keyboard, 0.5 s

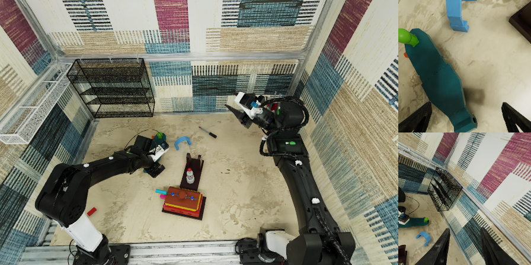R 101 435 488, -76 -4 65, 56 -56 61, 43. L -221 821 494, 18 86 48, 67 26 -70, 93. Camera 881, -1 77 63, 100 2 0

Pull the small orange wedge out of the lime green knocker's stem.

R> x1 L> a22 f5 s6 i5 q16 l12
